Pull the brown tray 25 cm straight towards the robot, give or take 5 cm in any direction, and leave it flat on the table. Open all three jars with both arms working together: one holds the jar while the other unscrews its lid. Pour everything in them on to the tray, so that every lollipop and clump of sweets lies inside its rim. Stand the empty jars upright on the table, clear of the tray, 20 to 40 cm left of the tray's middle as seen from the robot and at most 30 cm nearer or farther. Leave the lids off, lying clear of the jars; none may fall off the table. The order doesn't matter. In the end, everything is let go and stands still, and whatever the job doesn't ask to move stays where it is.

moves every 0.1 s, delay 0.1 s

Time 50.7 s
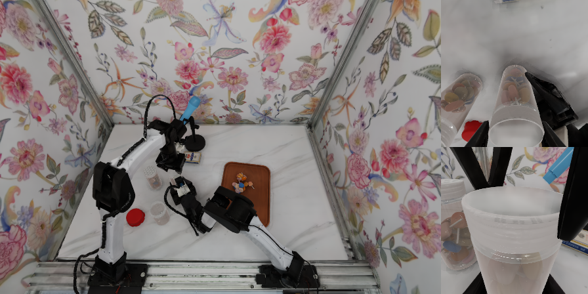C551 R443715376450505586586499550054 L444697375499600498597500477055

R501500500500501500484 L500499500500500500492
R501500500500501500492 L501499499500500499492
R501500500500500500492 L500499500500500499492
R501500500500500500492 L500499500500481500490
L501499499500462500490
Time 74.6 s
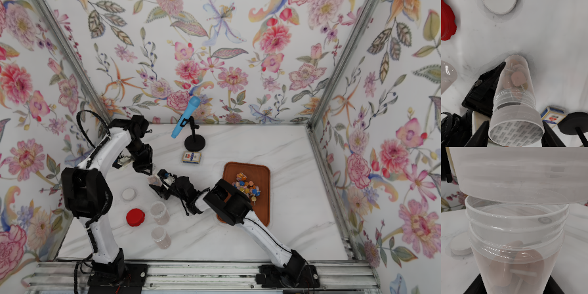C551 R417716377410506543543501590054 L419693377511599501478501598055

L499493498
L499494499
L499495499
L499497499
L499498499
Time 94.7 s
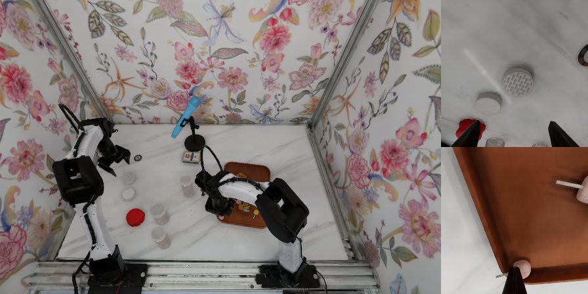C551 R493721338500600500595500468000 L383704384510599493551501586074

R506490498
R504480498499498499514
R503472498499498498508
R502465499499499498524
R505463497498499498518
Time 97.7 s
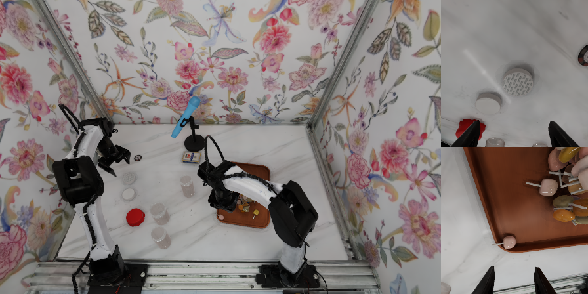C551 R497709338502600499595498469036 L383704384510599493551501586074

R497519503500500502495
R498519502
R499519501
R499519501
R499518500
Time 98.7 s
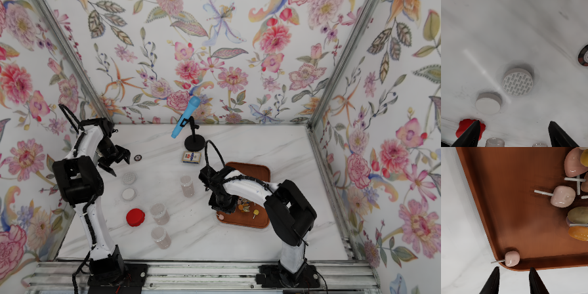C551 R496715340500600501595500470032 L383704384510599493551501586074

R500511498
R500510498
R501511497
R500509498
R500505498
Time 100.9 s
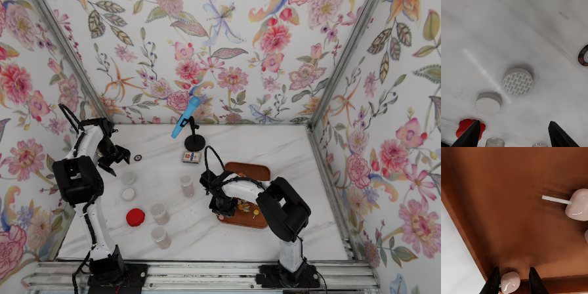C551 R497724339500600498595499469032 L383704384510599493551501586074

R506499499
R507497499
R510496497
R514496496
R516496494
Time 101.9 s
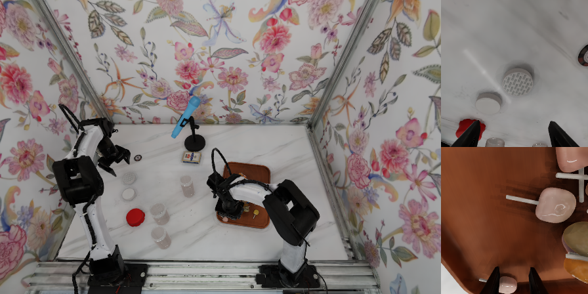C551 R502725337499600499595501469032 L383704384510599493551501586074

R507485496
R505476497
R504469498
R502459499501500499514
R501453501502500499514
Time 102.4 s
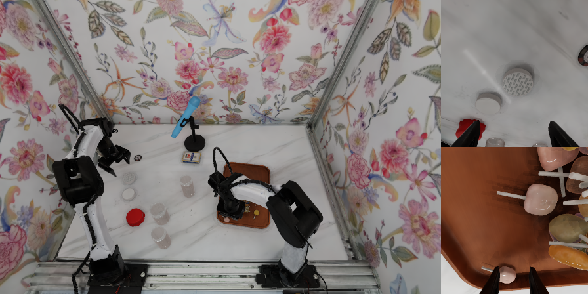C551 R504721336500600497595499469034 L383704384510599493551501586074

R500450501502500500525
R501449500502500499518
R503450499502500499526
R505451498501500498518
R506463497501500498509
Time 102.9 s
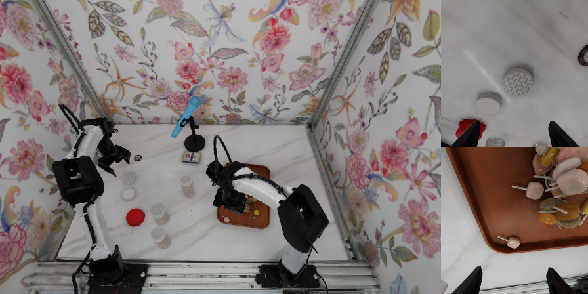C551 R502706337499600498595501469074 L383704384510599493551501586074

R506475497
R506485496
R504487499
R502487501504500500500
R501487502504500500500
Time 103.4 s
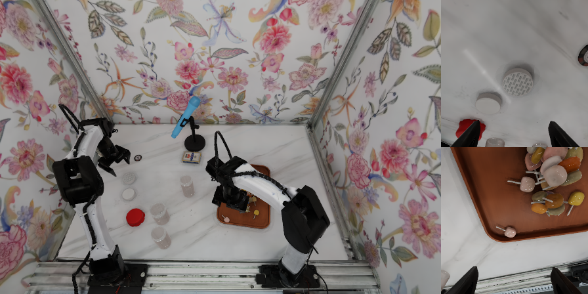C551 R503701336501600495595498469079 L383704384510599493551501586074

R501488503504500501500
R501491503503500501500
R501496501
hold
hold
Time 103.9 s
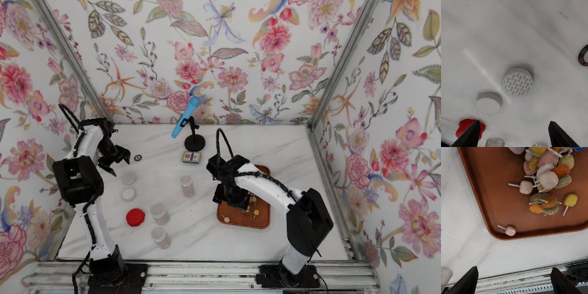C551 R504698337500600499595500469079 L383704384510599493551501586074

hold
hold
hold
hold
hold
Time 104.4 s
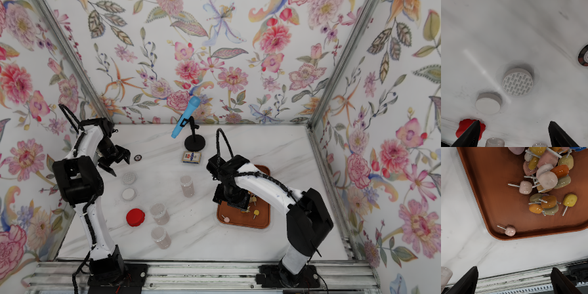C551 R504698337500600499595500469079 L383704384510599493551501586074

hold
hold
hold
hold
hold
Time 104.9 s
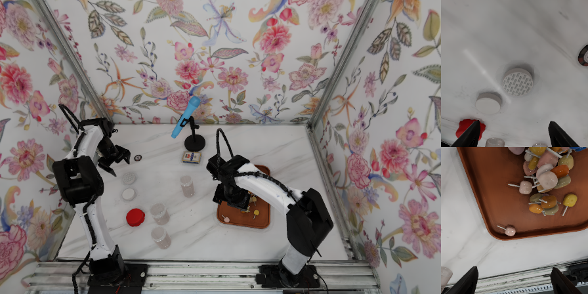C551 R504698337500600499595500469079 L383704384510599493551501586074

hold
hold
hold
hold
hold
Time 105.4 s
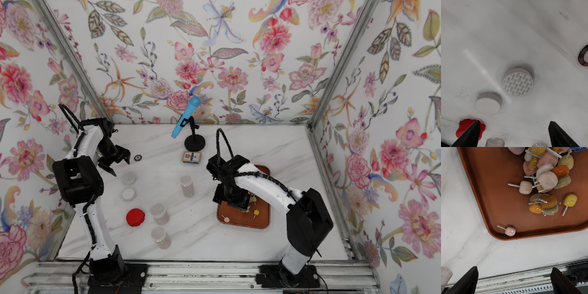C551 R504698337500600499595500469079 L383704384510599493551501586074

done
